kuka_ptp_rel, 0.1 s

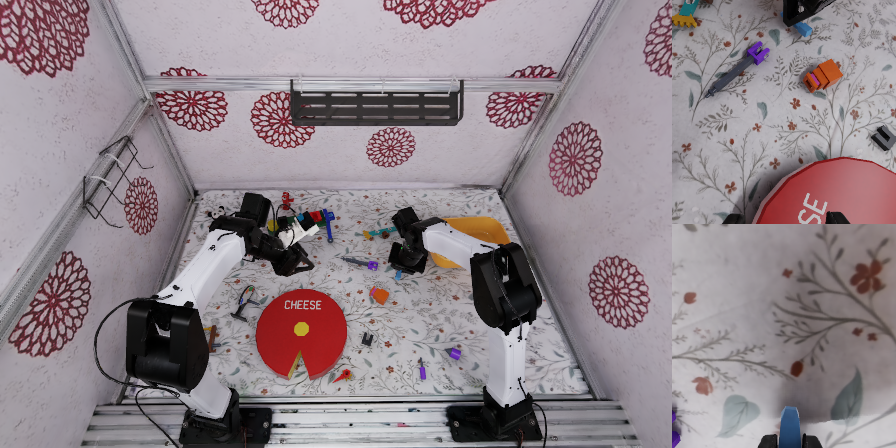R joints 21 120 86 -45 -1 41, 405 -142 26, 19 8 -98, -31 -94 -14, 11. L joints -11 93 77 -52 40 41, 331 130 185, 16 -69 -71, -89 -41 19, 37. Camera -129 61 885, 64 -1 -77, -1 -100 0

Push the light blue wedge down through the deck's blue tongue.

R: PTP_REL {A1 -0.49, A2 -1.78, A3 -2.75, A4 5.06, A5 -4.21, A6 4.73}
R: GRIP(0.0)
L: PTP_REL {A1 -0.89, A2 0.44, A3 -3.03, A4 7.89, A5 0.75, A6 2.86}
L: GRIP(36.8)
